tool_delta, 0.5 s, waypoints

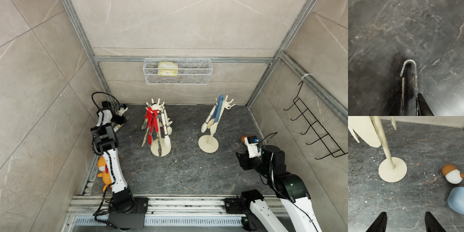R 345 652 306, -13 64 76, 98 -1 17, 50. L -380 864 673, 27 86 44, 89 -4 -46, 18. Camera 885, 1 77 64, 100 -1 0

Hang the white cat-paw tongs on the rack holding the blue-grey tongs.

R500500500500500500501 L567514395505519504482
